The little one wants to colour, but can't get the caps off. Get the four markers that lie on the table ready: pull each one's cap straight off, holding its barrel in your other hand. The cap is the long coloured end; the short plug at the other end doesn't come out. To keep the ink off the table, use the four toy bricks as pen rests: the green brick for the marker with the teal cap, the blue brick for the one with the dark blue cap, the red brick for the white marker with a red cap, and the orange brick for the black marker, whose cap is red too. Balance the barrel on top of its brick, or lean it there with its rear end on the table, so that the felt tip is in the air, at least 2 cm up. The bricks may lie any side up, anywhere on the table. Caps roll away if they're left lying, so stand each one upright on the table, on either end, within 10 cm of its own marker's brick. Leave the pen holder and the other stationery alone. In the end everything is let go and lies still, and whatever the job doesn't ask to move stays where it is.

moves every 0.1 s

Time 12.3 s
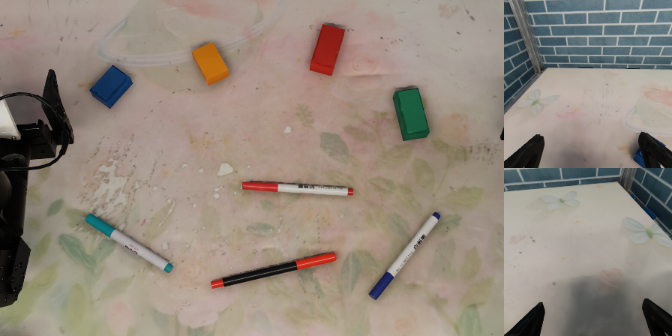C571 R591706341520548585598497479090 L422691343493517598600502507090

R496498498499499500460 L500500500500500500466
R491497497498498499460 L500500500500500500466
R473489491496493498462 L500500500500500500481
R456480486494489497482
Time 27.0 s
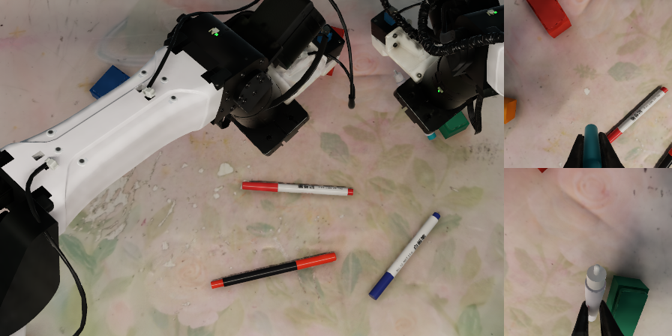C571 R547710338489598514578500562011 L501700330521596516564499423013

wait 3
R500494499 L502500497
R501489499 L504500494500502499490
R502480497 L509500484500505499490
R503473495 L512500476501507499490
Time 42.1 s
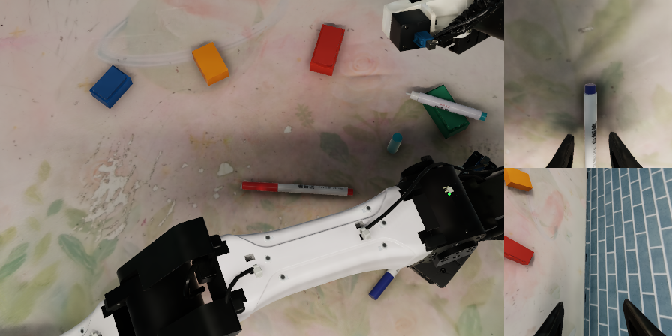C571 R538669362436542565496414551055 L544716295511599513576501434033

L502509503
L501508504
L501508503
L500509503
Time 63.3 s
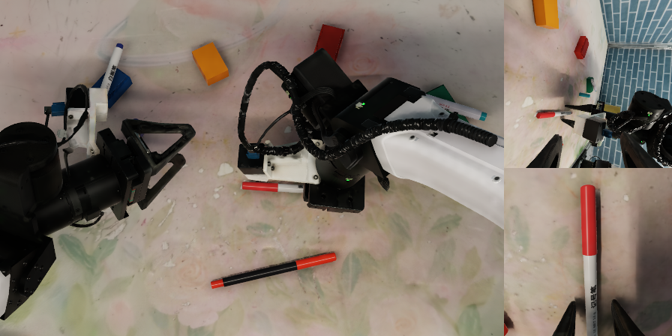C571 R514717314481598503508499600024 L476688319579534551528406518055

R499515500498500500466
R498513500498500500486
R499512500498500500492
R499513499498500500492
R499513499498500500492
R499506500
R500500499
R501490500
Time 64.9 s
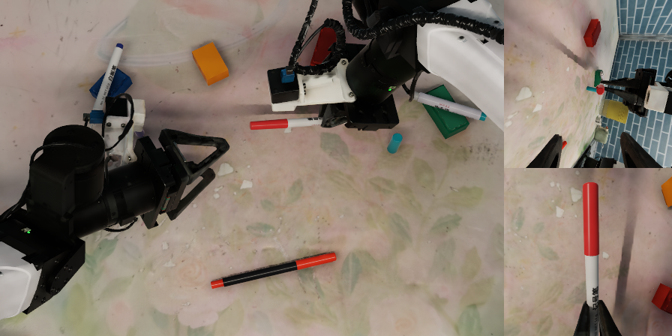C571 R516702332459591490482502598009 L488695316580540544533409523055

R497484490489482513492 L552488528507495496500
R497489483491488508492 L534485527508494496500
R497491485493494505492 L523484523507494495500
R498493490495497504492 L513483517507495496500
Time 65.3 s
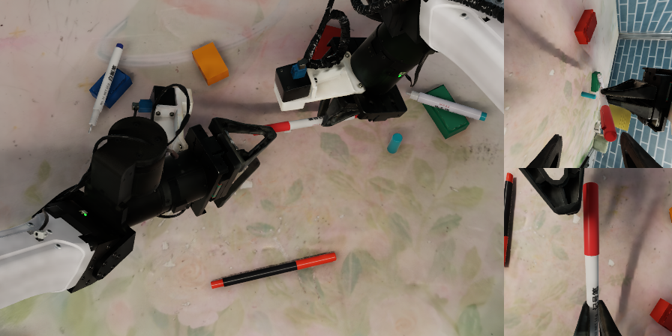C571 R516700330455587481470505595009 L498696321579540546533408522055

R498495493495499503492 L508484512506497496500
R499495494496500503492 L506484510505498496500
R499495495496500503492 L505485509505499496500
R499496496497500502492 L505486508504499497500
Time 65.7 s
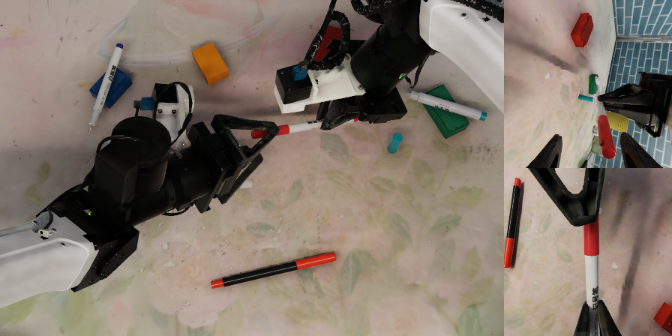C571 R515699329453586478468507595009 L499695322579538548531407521055

R499497498 L505486508504499497500
L504488506504499497500
L503492504502499498500
L501497501
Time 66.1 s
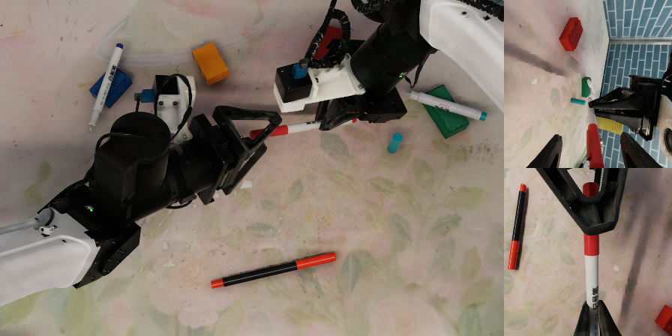C571 R515698328452585477468507594009 L500692324579534550529406519055

hold
hold
hold
hold
L500501499500500500460
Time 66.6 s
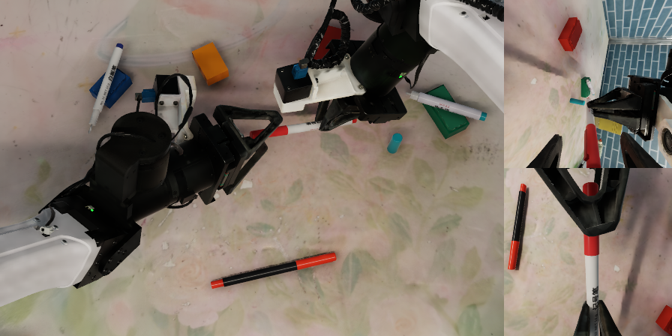C571 R515698328453585477468508594009 L500692324579534551528406519046

L500500499500500500460
L500500500500500500462
L500500500500500500483
L500500500500500500489
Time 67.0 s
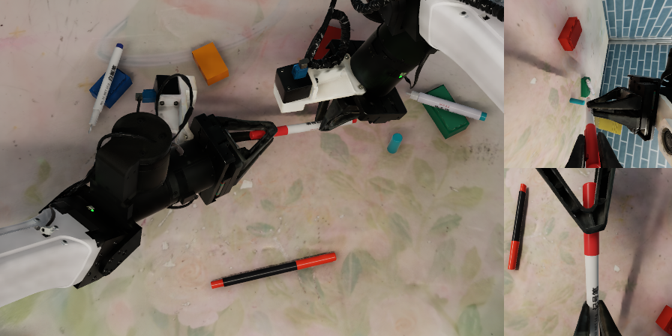C571 R515698328453585477468508594009 L500692324579534551529406519011

L500501500500500500489
L500501500500500500489
R507504503501501496492 L498500502500499501490
R514509505501501493492 L496499504501498501490
R522513507502502489492 L493499506501496501490
R530518510503503484491 L491498508502495501490
R529517509503503485492 L487496506502495501490
R528517509503503485492 L482494503502496501490
R528517509503503485492 L473491500502496501490
R528517509503503485491 L465488497502496501490
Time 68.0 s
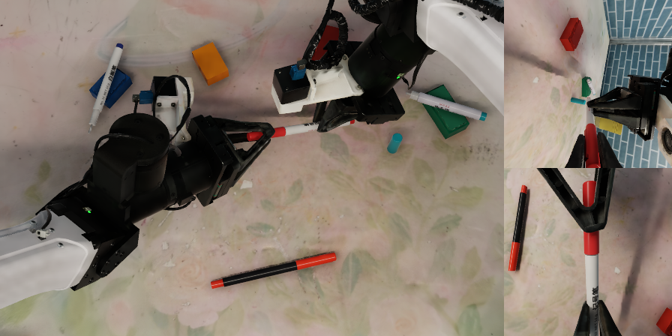C571 R515699328454586477468508594009 L498691323578535551529406520011

R530517514503505484491 L468490498502498504490
R524515513502506487491 L480493500503501507490
R508510523501513489491 L496503498503509516490
R498502536503520490492 L503513496501514526490
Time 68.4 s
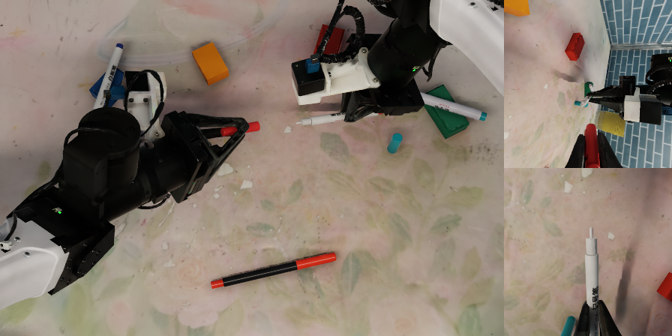C571 R523704335464592483478509597009 L492689324576539553536408517011

R493498557506530489491 L506517495501519534490
R493498567507537488491 L507524492500522540490
R493501564506538488492 L505536487498524545490
R495503556504536489492 L501544482497524549490
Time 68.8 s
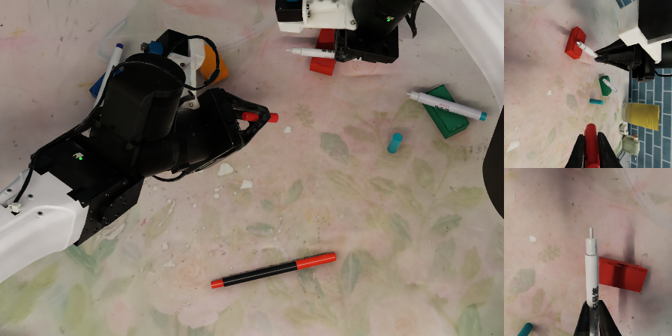C571 R522703354469595499506502600009 L498688327571556544560420504011

R497510534501527491491 L496545482497523550490
R497515518500519493491 L494541482497523551490
R498516502499511495492 L491538484498523551490
R495513500500506498492 L489535485498523551490
